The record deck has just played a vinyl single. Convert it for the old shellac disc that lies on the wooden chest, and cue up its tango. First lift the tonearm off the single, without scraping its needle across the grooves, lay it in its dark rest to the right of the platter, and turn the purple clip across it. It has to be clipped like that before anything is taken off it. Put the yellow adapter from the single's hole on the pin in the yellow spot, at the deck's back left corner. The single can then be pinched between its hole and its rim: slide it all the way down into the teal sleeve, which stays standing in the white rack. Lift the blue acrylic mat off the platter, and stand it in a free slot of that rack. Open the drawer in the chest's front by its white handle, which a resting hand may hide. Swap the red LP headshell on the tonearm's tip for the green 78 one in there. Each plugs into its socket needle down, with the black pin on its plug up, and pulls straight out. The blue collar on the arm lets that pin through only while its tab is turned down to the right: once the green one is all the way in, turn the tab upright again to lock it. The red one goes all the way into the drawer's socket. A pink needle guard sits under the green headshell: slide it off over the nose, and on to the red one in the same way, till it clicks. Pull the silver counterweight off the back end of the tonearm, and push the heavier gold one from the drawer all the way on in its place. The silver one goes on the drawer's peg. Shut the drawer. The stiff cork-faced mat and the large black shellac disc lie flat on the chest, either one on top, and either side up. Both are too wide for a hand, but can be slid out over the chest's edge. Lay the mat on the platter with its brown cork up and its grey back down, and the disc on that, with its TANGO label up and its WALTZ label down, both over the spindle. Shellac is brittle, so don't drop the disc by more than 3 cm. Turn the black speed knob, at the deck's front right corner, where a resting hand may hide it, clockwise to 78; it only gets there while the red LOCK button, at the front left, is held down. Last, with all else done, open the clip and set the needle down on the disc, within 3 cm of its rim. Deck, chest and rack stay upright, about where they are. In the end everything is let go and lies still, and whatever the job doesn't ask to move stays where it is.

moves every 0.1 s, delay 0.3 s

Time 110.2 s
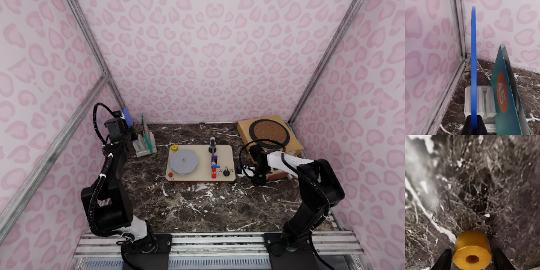C549 R568720352500600501525499597048 L401661397472549583595500532004

R501487499499500500500 L498527503496500499497
R504473501499499499500 L498531505495500498497
R508462504 L497533507495500498497
R508470503499498499500 L498523507497500499497
R519478505498494498500 L499518506498500499497
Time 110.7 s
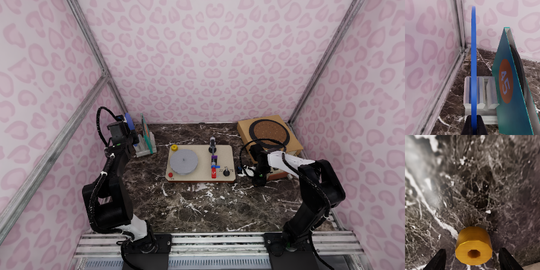C549 R568718352501600500525500597053 L401670396473555579595500532004

R531487507497490497500 L499513505499500500497
R539486513497487497500 L498513506499500500497
R529491511498489497500 L498512505
R528494511497486497495 L499512504
R531498511496485496495 L499510503499500500497
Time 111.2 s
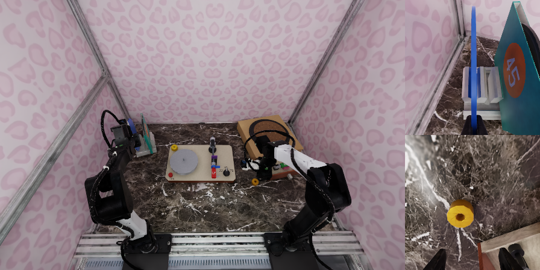C549 R574706356500600502521498598053 L401679396474560576595500532004

R537497516496483496500 L499510504
R530500513497487497500 L499509504
R530502513496486497500 L499507503
R532504513496484496500 L499504503
R537503517496483496500 L499502503
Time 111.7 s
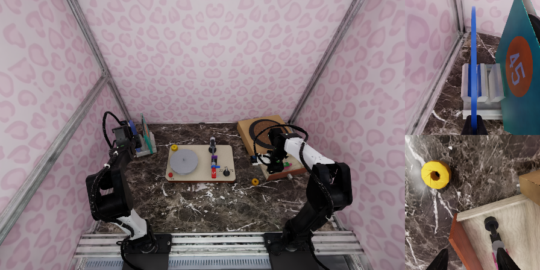C549 R587701363502600504509496600049 L401682397475561575595500532004

R531504512497487497500 L499502503
R527506511497487497500 L499503503
R524509509496488497500 L499502502
R523510511496488497500 L500501502
R522510510496490498500
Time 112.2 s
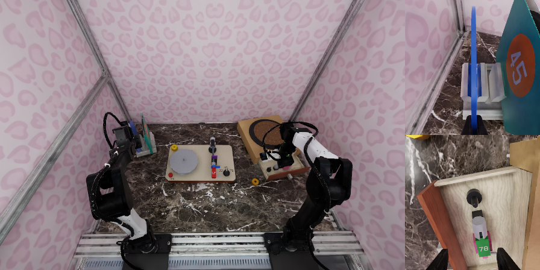C549 R599700369505600504495496600049 L401683397475561575595500532004

R520509507497492498500
R516508505497493498500
R511508503497494498500
R509511503497496499500
R508514502497497499500
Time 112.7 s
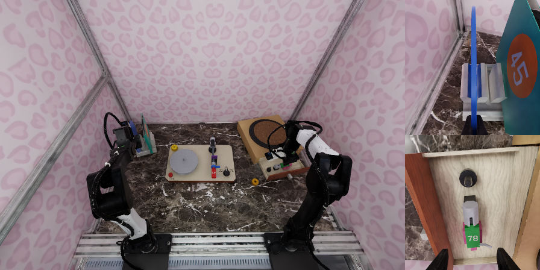C549 R605700373506600504483497599049 L400684398475561575595500532004

R508516501497498499500
R508517502497498499500
R507517502
R506516501
R505514501
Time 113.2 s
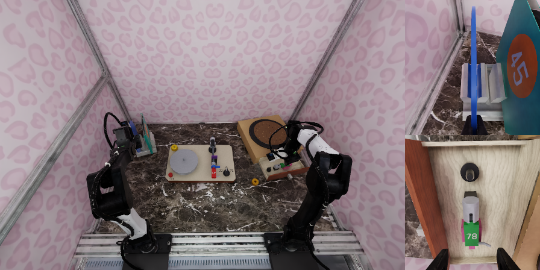C549 R607701374506600504479498598049 L400684398475561575595500532004

R505513500
R505513499
R505512499
R505512499
R504511499
R502507499
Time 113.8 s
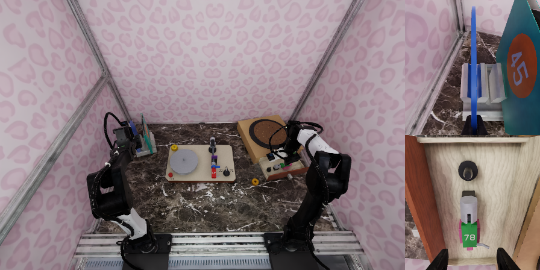C549 R608703374506600504479498598049 L400684398475561575595500532004

R501503499
hold
hold
hold
R501507499 L500500500500500499518
